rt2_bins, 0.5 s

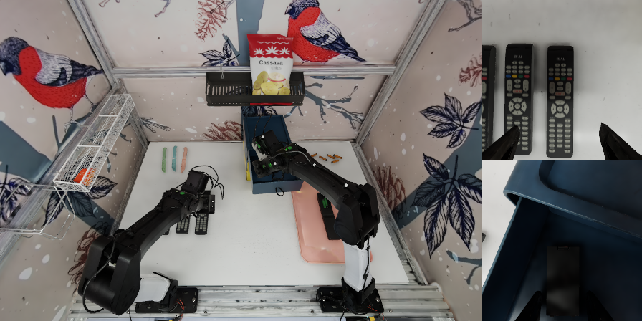R 429 -25 172, 48 22 -85, 41 -91 0, 45. L 307 218 106, 45 1 -89, 0 -100 -1, 80. Camera -116 53 880, 64 1 -77, 0 -100 -1

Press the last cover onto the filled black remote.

0 128 128 129 127 127 128 193 128 128 128 128 128 128 42
